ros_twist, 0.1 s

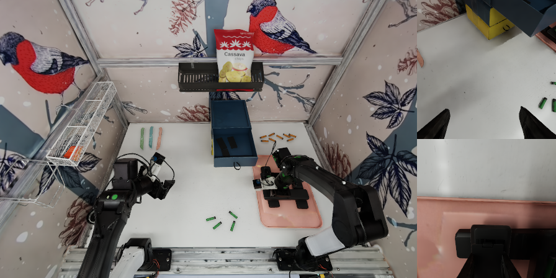R 250 -227 62, 1 15 -99, 100 1 1, 30. L 243 229 217, 62 -44 -65, -57 -82 0, 80. Camera -116 53 880, 64 1 -77, 0 -100 -1

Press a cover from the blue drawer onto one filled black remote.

right_twist: {linear: {x: 0.000, y: 0.000, z: 0.000}, angular: {x: -0.01, y: -0.05, z: 0.00}}
right_gripper: {position: 0.023}
left_twist: {linear: {x: 0.000, y: 0.000, z: 0.000}, angular: {x: 0.00, y: 0.00, z: 0.00}}
left_gripper: {position: 0.080}
